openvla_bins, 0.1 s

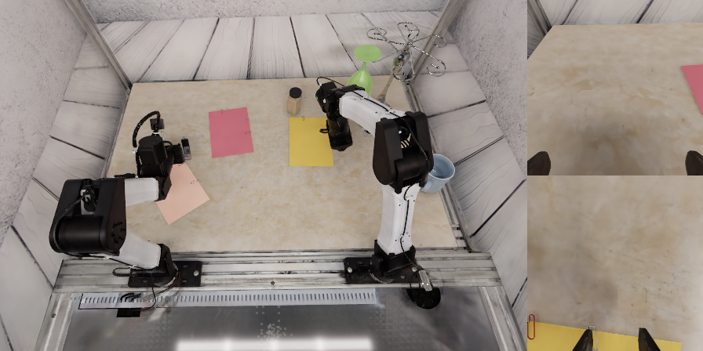R 259 -105 930, 29 36 88, 7 92 -40, 34. L -308 -110 898, -13 -58 80, 99 -10 9, 95. Camera 825, -2 -47 -88

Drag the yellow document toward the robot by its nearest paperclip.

124 124 132 128 129 129 91 128 128 128 128 128 128 254
